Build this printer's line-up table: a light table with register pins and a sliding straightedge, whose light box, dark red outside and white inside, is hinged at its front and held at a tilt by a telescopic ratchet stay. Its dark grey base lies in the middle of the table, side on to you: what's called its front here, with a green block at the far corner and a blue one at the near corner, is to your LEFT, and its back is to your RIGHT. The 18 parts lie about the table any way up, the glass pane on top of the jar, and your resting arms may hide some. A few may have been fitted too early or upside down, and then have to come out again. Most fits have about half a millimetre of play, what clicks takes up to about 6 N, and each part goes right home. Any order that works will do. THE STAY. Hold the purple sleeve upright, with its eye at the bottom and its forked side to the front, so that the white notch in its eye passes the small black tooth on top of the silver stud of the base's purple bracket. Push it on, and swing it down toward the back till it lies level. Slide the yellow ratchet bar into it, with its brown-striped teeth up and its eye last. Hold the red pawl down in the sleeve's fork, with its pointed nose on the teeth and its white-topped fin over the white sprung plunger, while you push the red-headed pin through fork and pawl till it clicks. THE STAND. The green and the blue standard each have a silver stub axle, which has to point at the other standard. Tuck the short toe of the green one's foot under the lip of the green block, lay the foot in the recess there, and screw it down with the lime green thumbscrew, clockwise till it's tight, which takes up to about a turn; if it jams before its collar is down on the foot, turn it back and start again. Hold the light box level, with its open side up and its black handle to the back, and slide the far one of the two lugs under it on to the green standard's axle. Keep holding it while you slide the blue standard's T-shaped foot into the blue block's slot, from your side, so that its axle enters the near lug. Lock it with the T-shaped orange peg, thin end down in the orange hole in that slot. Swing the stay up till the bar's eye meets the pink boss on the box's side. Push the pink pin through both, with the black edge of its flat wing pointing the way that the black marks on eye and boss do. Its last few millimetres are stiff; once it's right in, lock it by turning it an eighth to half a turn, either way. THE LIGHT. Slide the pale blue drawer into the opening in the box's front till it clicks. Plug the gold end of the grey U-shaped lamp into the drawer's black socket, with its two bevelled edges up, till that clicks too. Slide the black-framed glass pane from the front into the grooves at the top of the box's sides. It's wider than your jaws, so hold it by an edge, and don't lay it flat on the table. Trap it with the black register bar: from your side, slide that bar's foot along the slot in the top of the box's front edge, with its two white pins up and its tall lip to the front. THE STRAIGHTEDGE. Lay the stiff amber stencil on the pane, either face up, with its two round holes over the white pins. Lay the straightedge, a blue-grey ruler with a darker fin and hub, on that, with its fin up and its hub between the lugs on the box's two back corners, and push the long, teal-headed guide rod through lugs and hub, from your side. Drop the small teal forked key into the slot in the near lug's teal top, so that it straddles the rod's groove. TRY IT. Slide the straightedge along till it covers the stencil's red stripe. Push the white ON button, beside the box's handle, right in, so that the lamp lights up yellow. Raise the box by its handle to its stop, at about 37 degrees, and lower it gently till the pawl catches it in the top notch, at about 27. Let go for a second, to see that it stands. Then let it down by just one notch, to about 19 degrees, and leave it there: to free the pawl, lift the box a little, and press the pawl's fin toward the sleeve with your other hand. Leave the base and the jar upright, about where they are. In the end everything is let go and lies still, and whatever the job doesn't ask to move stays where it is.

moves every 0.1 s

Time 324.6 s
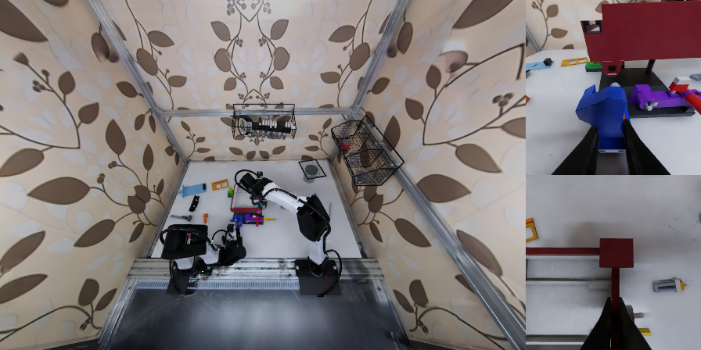C550 R490695369505586551600497496008 L457717332505527596600500495031

L500498505501498497490
L500498505501498497490
L499498505501498497490
L499498505501498496490
L499497505501498496490
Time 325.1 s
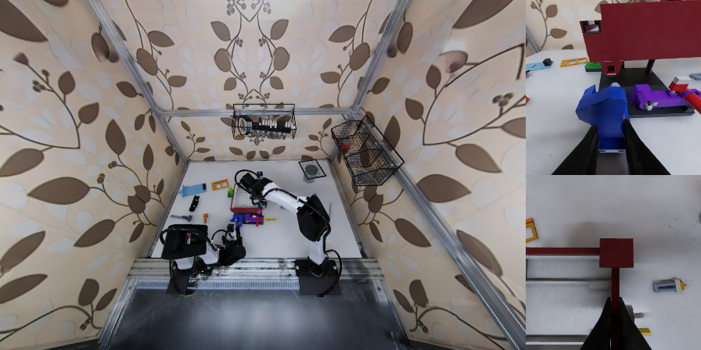C550 R490695369505586551600497496008 L457717332505527596600500495031

L499497504501497496490
L499497504501497497490
L499497504501497497490
L499497504501497497490
L499497504501497497490
